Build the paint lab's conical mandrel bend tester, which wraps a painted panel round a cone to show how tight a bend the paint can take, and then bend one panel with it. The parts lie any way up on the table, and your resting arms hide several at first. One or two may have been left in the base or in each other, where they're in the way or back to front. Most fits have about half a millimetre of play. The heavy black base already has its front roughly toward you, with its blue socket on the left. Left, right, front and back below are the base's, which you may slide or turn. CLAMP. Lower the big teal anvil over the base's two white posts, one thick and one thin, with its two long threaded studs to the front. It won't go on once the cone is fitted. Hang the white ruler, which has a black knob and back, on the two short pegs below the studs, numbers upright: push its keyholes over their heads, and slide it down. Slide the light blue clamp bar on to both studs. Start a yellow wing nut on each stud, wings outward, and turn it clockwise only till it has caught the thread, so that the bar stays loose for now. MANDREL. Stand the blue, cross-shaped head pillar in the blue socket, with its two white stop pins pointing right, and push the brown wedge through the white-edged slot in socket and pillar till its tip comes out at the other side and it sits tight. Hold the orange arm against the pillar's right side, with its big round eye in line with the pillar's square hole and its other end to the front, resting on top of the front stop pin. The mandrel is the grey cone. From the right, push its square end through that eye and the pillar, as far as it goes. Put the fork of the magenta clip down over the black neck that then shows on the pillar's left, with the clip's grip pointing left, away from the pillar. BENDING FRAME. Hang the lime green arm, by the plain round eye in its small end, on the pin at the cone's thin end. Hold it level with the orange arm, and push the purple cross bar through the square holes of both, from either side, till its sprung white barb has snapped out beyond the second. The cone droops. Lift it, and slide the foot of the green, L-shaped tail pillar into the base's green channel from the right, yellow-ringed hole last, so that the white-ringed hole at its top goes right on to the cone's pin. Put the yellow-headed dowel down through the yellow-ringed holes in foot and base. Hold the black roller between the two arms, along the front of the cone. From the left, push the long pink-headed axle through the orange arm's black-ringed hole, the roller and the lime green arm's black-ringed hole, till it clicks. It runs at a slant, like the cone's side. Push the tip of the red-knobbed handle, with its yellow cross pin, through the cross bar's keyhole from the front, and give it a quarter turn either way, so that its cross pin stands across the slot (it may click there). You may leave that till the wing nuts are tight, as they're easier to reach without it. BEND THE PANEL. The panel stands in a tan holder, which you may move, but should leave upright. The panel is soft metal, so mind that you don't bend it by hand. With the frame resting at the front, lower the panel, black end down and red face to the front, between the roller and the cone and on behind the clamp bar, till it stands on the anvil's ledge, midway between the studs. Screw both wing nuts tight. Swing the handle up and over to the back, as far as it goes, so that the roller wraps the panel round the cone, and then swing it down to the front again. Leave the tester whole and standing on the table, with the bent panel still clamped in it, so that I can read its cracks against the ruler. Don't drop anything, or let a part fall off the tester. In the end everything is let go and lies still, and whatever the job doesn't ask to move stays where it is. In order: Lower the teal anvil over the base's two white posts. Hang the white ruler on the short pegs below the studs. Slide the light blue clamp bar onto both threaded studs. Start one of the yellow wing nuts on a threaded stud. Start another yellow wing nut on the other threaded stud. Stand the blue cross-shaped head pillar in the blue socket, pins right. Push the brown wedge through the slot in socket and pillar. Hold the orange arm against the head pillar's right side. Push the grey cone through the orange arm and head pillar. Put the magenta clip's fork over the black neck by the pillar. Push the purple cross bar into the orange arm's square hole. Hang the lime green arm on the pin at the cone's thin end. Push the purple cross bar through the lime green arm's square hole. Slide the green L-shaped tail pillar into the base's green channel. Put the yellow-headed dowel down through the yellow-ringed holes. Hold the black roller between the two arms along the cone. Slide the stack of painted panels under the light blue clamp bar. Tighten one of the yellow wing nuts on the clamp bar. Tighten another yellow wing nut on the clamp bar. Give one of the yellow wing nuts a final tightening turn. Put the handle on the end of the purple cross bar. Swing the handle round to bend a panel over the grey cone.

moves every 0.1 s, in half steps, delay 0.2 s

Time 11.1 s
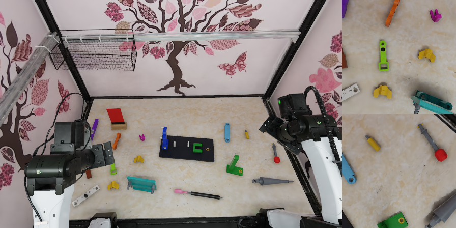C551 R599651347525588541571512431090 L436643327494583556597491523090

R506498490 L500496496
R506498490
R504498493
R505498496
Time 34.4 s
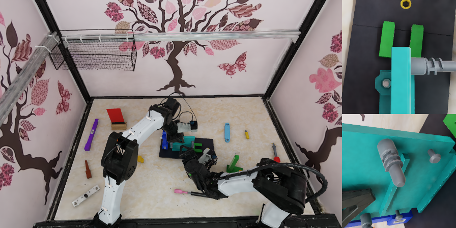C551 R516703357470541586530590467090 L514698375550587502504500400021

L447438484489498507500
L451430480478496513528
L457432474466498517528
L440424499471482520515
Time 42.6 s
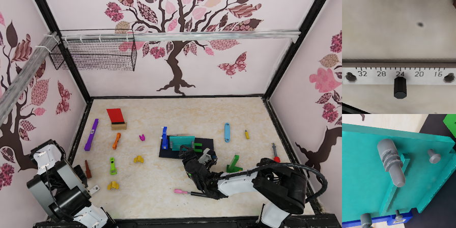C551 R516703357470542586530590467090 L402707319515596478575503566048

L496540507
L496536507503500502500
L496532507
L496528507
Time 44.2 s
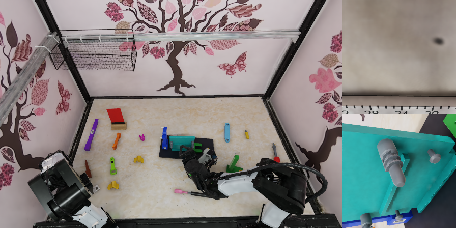C551 R516703357470542586530590467090 L404719316515597479575503566048

hold
hold
L500500500501500498460
L500500500501500498460
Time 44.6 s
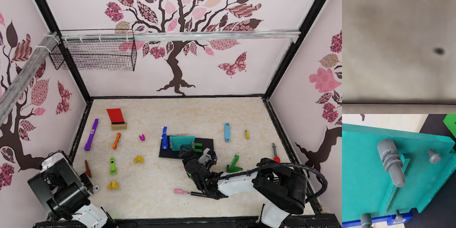C551 R516703357470542586530590467090 L403719316515597479575503566048

L500500500501500498472
L500500500500502500489
L500500500500502500489
L500500500500502500489
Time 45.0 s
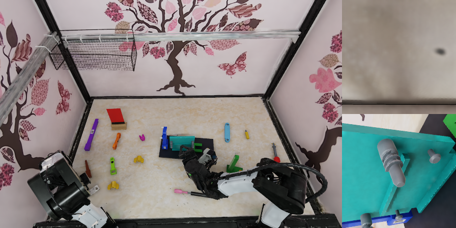C551 R516703357470542586530590467090 L403720316515597479575503566012

hold
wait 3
R496482510 L494474506502500504490
R491466518497498501500 L488448512507500507490
R489464519496496500500 L492442521510504511490
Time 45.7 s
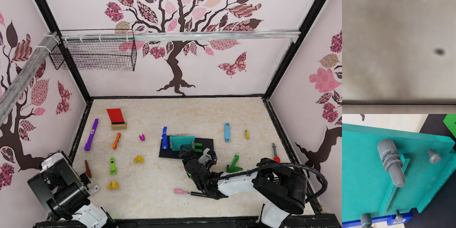C551 R516703357470542586530590467090 L403720316515597479575503566012

R491466515494494499500 L494442529511506516490
R494474510491492495500 L490458550517512522490
R493480507489492491500 L484472572523514528490
R494482506493492493500 L477478568524510526490
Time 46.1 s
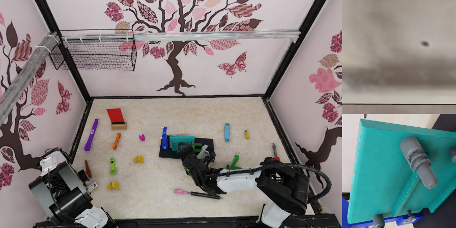C551 R513700359469544584531589466090 L403714319511598483576503564012

R494482506490492494500 L472476584531508530490
R499484506488492493500 L469472596537510532490
R498482508490494494500 L474472592533510530490
R496478507490492494500 L475468599535510531490
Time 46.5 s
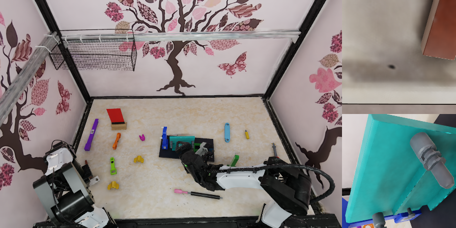C551 R512699360468549581537585462090 L403713327501599490581505558012

R496480507488490493500 L478464606539510533490
R497480505487492494500 L478462601538510530490
R498474508487492494500 L483458609539514533490
R499472506485490493500 L485454613538516537490
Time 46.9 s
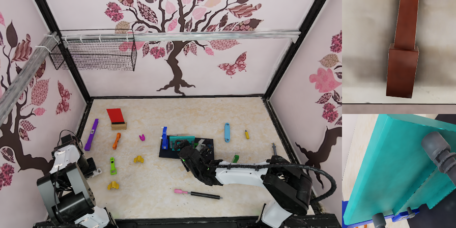C551 R511698361468555577542581459090 L403713337491600501586507551012

R500474507487490494500 L489454603535514535490
R503470507486490496500 L502458604534514537490
R503468507483490497500 L513462602532514540490
R502468504487492499500 L512466587529510534490
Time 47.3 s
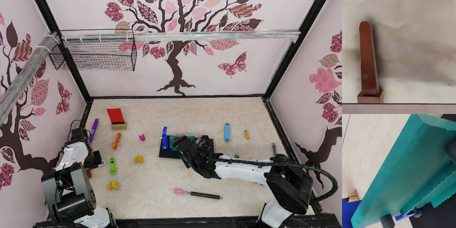C551 R510696363467562572546577455090 L405711348480597512590513542012

R502470504487492499500 L525470578527508528490
R504482500486492496500 L534476570526506527490
R505482503486492496500 L542480565526506527490
R504482505485492498500 L559482561528510524490
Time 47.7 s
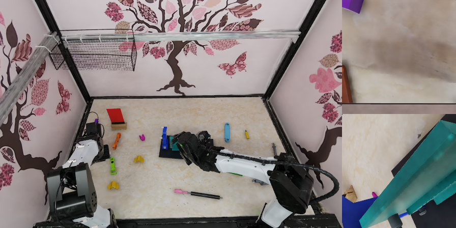C551 R510693365466567566549572452090 L411709358469592523591522534012

R505486503485492498500 L560480555530508520490
R506492501483492497500 L564478556532508520490
R505498499486494496500 L547476550530502516490
R505500499486494496500 L548474544531502514490
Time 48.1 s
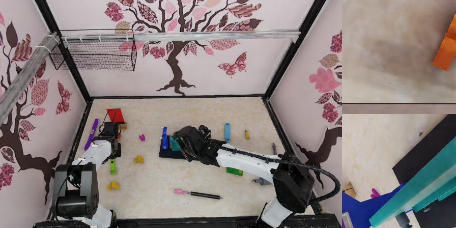C551 R510690366465571561551569449090 L423709364464588532592529525012

R506502501486494496500 L556474539532504513490
R507500504483494497500 L570474538535508512490
R505498503488496497500 L560472536533506508490
R504498500485496498500 L559468534534504506490
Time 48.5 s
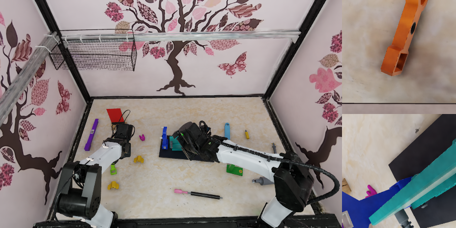C551 R510689366465575556553566446090 L434709367461582541592533520012

R505500499485494498500 L564468530535506505490
R508498502483494497500 L576470525536508503490
R509500501485496498500 L565470523532506501490
R508500498485496498500 L564466522535504496490
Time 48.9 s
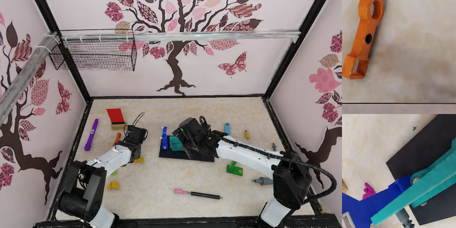C551 R511688367464578551555562444090 L445709368462577551592535515012

R508500495484494500500 L567464520537504492490
R508498498482494498500 L581464514540508489490
R508498498485496498500 L572462516535506489490
R509498496484496500500 L572464513535504481490
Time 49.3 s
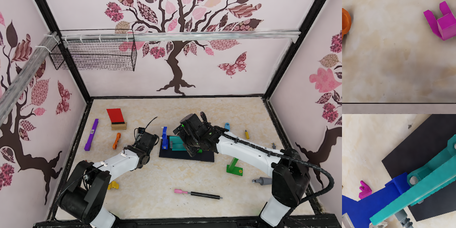C551 R512687367464581546556558441090 L457709367467573560593534510012

R511500493482496498500 L575468508536504475490
R512498496481496500500 L584474500537508471490
R514494497478494501500 L594474496542510465490
R514494492476494502500 L599464502549508457490
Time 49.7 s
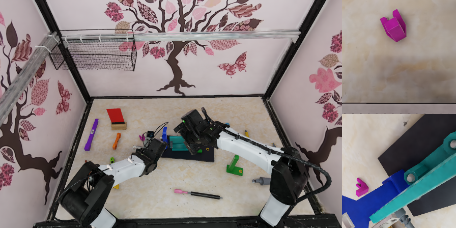C551 R512686368464584540557554439090 L468710364475570567595529504012

R512498491479494499500 L574456513543502463490
R513500487478494501500 L572446528549498466490
R514502485476494502500 L575442539554494472490
R517502487475494503500 L585442540557492476490
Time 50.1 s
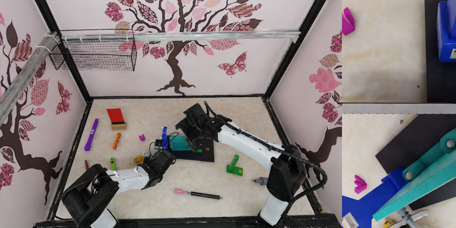C551 R514684369462586533558550436090 L480712360489564576598519498012

R518500490475496503500 L595440537555490475490
R514504488480496502500 L578430538550488472490
R515512483477496503500 L582426538550488467490
R518520483476496502500 L587432530549488466490
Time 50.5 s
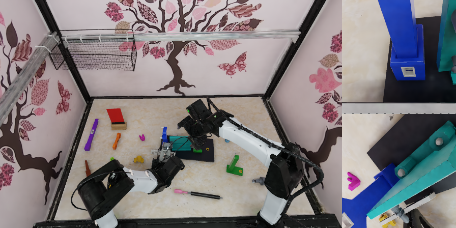C551 R516683369461589525558545432090 L490712361492551585599517499012

R523524486476498502500 L594450515545492469490
R522522490478500501500 L592458507540494468490
R516516489483500501500 L574456505535494470490
R512512488485500502500 L562456510531494468490
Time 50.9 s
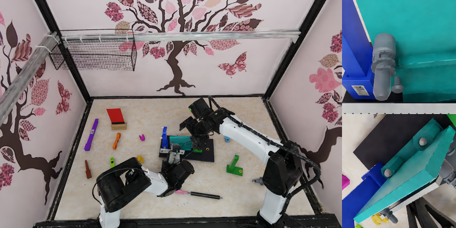C551 R518685368461590518559540429090 L500712362494540591599512501012

R511512490486500503500 L554458512527494467490
R510512492487500502500 L550464510523494470490
R510512492487500502500 L544464508519494472490
R507514488487500502500 L532464513517494475490
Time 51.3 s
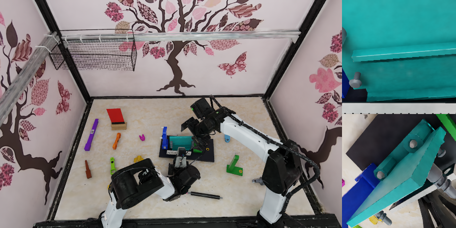C551 R520687368460591514558537427090 L509714361497532595600507501012

R507512488487498502500 L520464517515494479490
R507512488488498500500 L513466522513494482490
R507514485488498500500 L511470523512494484490
R507514485488500500500 L509472524511496486490
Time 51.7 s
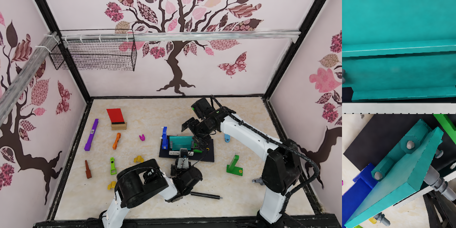C551 R520687368459591512558536427090 L511715361498530595600504501012

R506512487488500500500 L509470524510496487490
R506512487488500500500 L513468522511496486490
R507512488488500500500 L516466517511498486490
R506510490490500501500 L518466516511498486490
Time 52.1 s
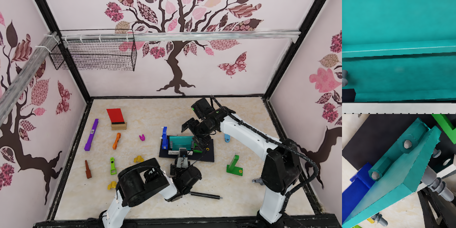C551 R520688367459591511558535427090 L510715362497529596600505502012

R506508490490500501500 L518466516511498486490
R505508491493500500500 L517466515509498485490
R504506493 L515470514508498486490
R503504495 L508480510506498490490
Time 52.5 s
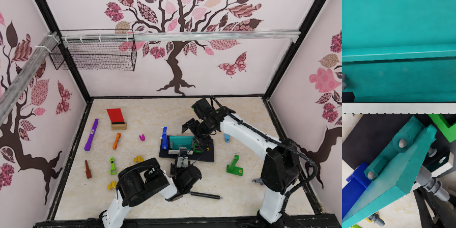C551 R521689367459591508558533426090 L511714363497528596600504502012

R502504497 L504486505504498493490
L501492503
L500496500
hold
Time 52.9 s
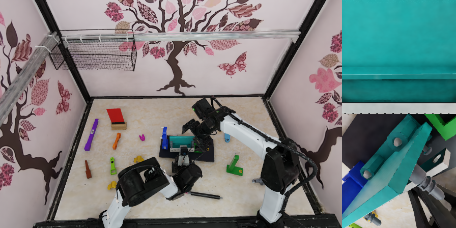C551 R521689366459591507558532425090 L513712364498526597600499502012

hold
hold
hold
hold
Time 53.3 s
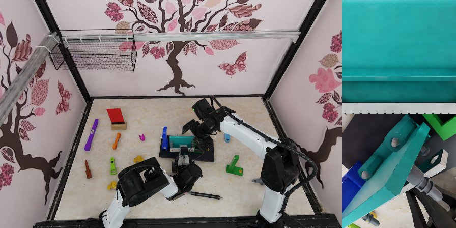C551 R521689366459591506558531425090 L513711364498525597600498503012

hold
L500500504
L498500511
L497502512497500501490
L499502509
L502506504
L503508499
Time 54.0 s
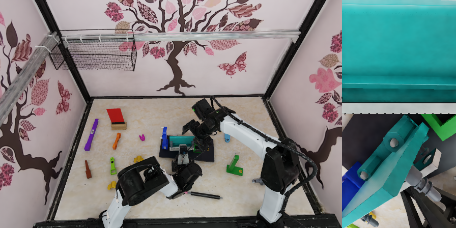C551 R521690366459591506558531425090 L512711366497525597600498504012

L503508499
L503508499
L503508499
L503506499
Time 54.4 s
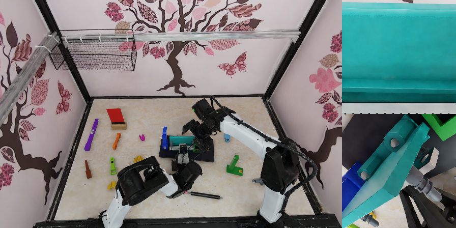C551 R521690366459591506558531425090 L512711366496525597600498504012

hold
hold
hold
hold
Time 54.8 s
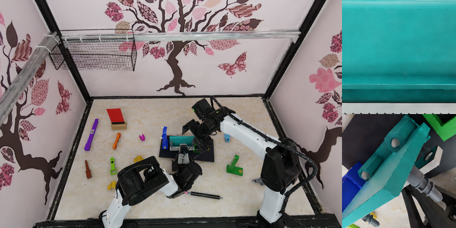C551 R521690366459591506558532425090 L512711366498526597600498503012

hold
L501500503
L501502505498502499490
L501500510
L500500512500500500490
L500498507
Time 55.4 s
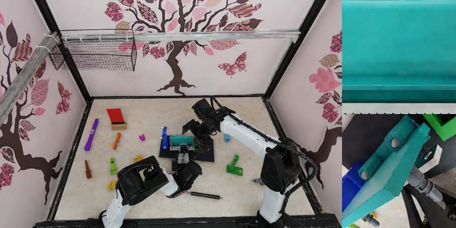C551 R521690366459591506558532425090 L512712366498527596600498503012

L501498503
hold
hold
hold
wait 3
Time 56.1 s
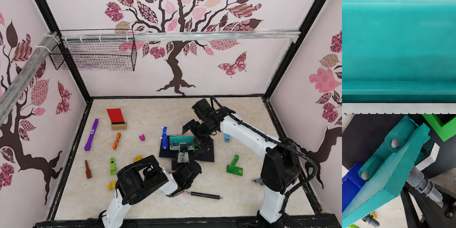C551 R521690366459591507558532425090 L512712367498527596600498502012

hold
L501498503
L501500505500502500490
L502498508
L502498508
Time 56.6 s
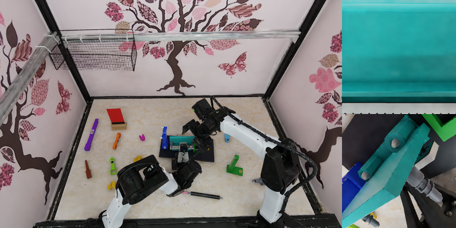C551 R521690366459591507558532425090 L512712368498527596600499503012

L501498510501500498490
L501498510
L500498507
hold
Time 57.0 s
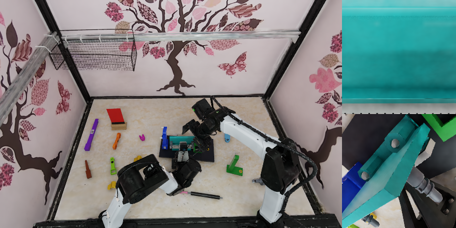C551 R521690366459591507558532425090 L512712369498527596600499503012

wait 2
L503502499
L503502499
L503506499
L503510499
L501514498
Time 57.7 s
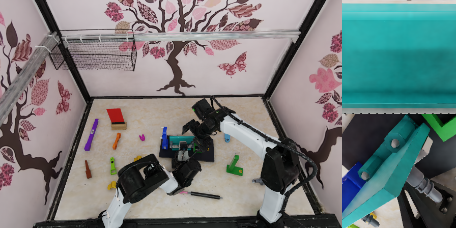C551 R521690366459591507558532425090 L512712369498527596600498503012

L501516498
L499514497
L499512497
L499512497
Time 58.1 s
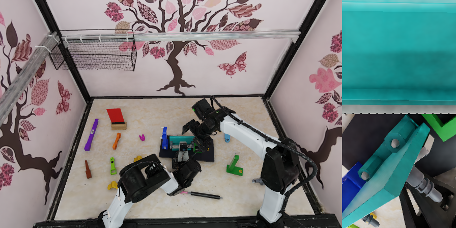C551 R521690366459591507558532425090 L513712369498526597600497503012

L499510497
L499512497
L499512497
L499510497
L499510497
L499510497
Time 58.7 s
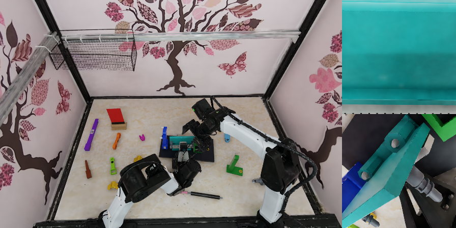C551 R521690366459591507558532425090 L513712369498525597600497503012

L499510497
L499510497
L498510499
L499510497
L500504500
L500500500500500500490
L500500500500500500514
L500500500500500500511
L500500500500500500509
L502496501
L503494499
